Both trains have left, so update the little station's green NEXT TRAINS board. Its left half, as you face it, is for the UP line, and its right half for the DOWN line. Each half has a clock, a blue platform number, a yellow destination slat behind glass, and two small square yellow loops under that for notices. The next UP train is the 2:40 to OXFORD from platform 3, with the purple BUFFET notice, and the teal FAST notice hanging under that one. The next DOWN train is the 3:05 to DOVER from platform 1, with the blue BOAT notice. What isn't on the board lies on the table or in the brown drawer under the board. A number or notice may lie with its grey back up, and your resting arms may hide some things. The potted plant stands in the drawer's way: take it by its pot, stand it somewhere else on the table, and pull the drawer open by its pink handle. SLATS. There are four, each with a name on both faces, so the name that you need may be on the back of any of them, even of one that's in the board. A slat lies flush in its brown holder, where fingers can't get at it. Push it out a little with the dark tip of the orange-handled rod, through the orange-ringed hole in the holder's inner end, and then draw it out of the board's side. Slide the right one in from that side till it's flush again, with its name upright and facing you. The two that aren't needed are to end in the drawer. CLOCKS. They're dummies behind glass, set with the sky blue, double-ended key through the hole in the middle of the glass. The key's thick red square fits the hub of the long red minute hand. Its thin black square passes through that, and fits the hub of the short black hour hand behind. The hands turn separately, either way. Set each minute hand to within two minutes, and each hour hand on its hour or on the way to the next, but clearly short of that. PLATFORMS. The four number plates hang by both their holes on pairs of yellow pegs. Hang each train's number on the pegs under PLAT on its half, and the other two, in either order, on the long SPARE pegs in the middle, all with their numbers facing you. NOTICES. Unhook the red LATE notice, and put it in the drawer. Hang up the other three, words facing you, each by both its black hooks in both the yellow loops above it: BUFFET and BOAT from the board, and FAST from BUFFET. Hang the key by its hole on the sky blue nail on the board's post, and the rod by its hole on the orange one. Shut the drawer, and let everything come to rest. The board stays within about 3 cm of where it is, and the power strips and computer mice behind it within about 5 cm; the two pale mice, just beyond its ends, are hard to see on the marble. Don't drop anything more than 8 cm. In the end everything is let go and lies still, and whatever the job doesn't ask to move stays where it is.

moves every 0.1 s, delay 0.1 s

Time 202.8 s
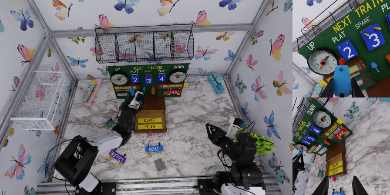C556 R572679333470536588571570495039 L478673378499497600586551502026

R509509501499504496500 L517502496499498475490
R505507500499502497500 L522501496499498471490
R503507500 L525499495500498469490
R503507499 L525499495500498468490
R502506499 L523501496499497468490
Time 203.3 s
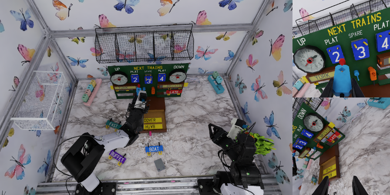C556 R576681334476538589573568490039 L487673378499497600597524502026

R501504499 L523502497499497468490
R500503500 L523501497499497468490
R500503500 L523503498498497469490
L523504498498498469490
L523505498498498470490
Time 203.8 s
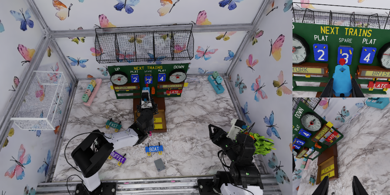C556 R576683334477539589574567489039 L498672378497496600599488502026

L524506498497498470490
L525507498497498470490
L525507499497498470490
L524508500497498471490
L524509500497498471490
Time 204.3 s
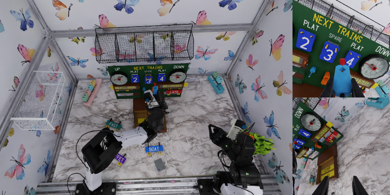C556 R576683334477539589574567489039 L509672379496496600588452502026

L524509500497498472490
L525508500497498472490
L526509500497499472490
L526509501497499472490
L525510501497499472490
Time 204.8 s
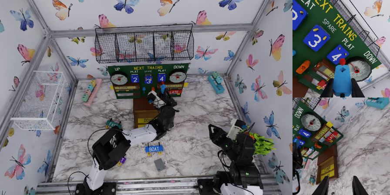C556 R576683334477539589574567489039 L520672381495497600565424501026

L526510502497499473490
L526511502497499473490
L526511502497499473490
L525512502497499475490
L522512501497499478490
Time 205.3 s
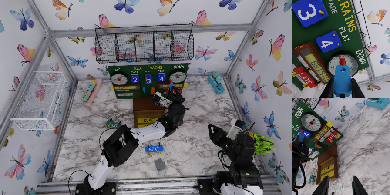C556 R576683334477539589574567489039 L531672384494497600534406499026

L518512500497499482490
L511512498497499488490
L509511498497498491490
L509511499497498492490
L511510499497499492490
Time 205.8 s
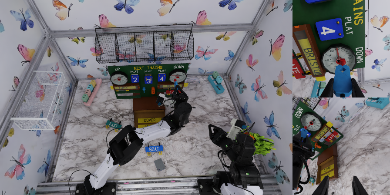C556 R576683334477539589574567489039 L537673386494498600513401499026

L511511499497499493490
L510512499497499493490
L511512499497499493490
L508512497497499496490
L505512496497499498490
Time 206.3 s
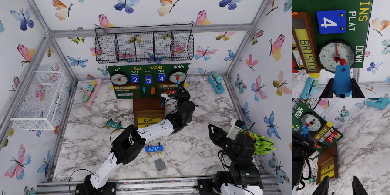C556 R576683334477539589574567489039 L540673387493499600501400499026

L503511495
L503510496
L503510496
L503510496
L502510496
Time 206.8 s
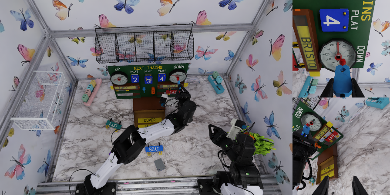C556 R576683334477539589574567489039 L541673387493500600499400500026

L501507497
L500503499
hold
hold
hold
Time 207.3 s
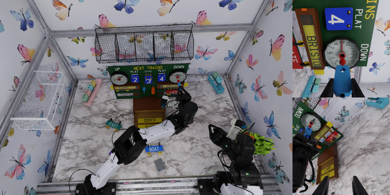C556 R576683334477539589574567489039 L541675386492501600500400501026

hold
L499501505
L499501507
L500501509
L500499510
L498498511
L497497511
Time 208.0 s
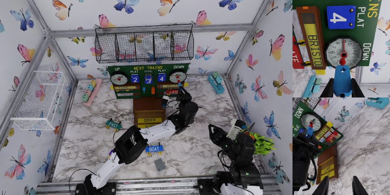C556 R576683334477539589574567489039 L542677387492502600501400502026

L498497509
L500498507
L501499506
L500499505
L500498506
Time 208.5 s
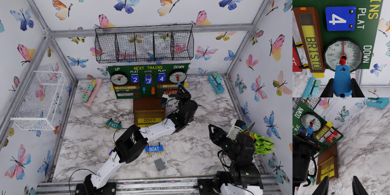C556 R576683334477539589573567489039 L542676389491501600500400502026

L499498505
L499497505
L499498504
L499498504
L499498504
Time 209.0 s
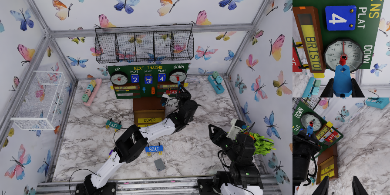C556 R576683334477539589573567489039 L542676389492502600501400502026

L500498503
L501498501
hold
hold
hold
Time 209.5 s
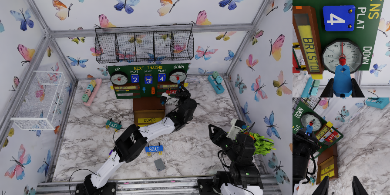C556 R576683334477539589573567489039 L541676390492501600500400501026

hold
L500501501
L500501503
L500500505
L500500507
L499499508
L499501509
L499501506
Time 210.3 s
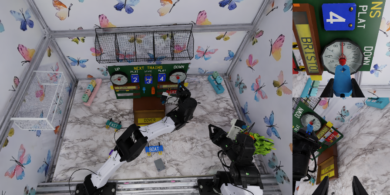C556 R576683334477539589573567489039 L542676392492501600500400501026

L500501504
hold
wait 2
L499501501500500509490
L499501501500500517490
L500501501500500524490
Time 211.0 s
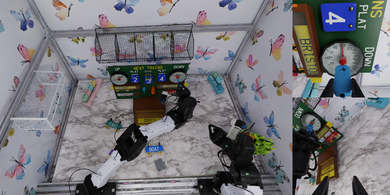C556 R576683334477539589573567489039 L541676393492501600503400501026

L500501501500500527490
L500501501500500529490
L499501501500500530490
L500501501500500530490
L499502501500500530490
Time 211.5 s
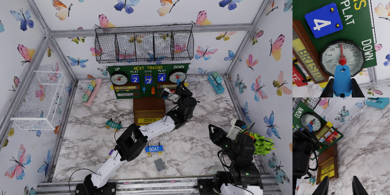C556 R576683334477539589573567489039 L541675393492501600534406503026

L499501500501501530490
L499501500501501530490
L499502500501501531490
L499501500500500531490
L499501500500500531490
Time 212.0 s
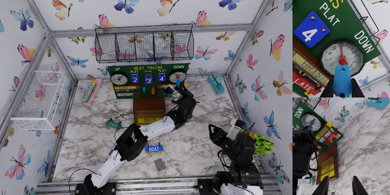C556 R576683334477539589573567489039 L541675393492499600565424505026

L499501500500501531490
L499501500501501531490
L499501500501501530490
L499501500500501531490
L499501500500501531490
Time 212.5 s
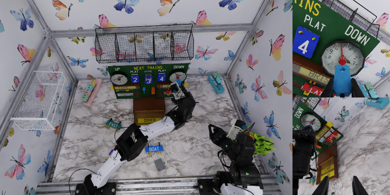C556 R576683334477539589573567489039 L541675393493498600587452506026

L499501500500501531490
L499501500500501531490
L498501500500501531490
L498501500500501531490
L498501500500501531490
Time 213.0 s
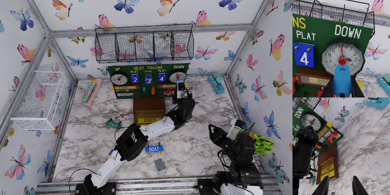C556 R576683334477539589573567489039 L541674393493497600599485506026

L498501500500501532490
L498501500499502532490
L498501500499502532490
L498501500499502532490
L498500500499502533490
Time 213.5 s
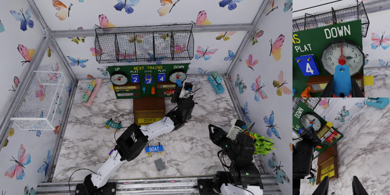C556 R576683334477539589573567489039 L541674393494496600598519507026

L498500500498502533490
L498500500498502533490
L498500500498502525490
L498500500498502517490
L498500500498503511490
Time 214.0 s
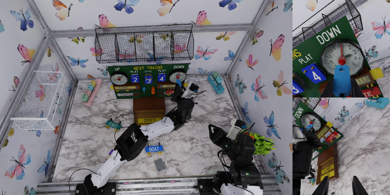C556 R576683334477539589573567489039 L541674393495495600587549507026

L498500500498503508490
L498500500498503506490
L498500500498503505490
L499500500499502504490
hold
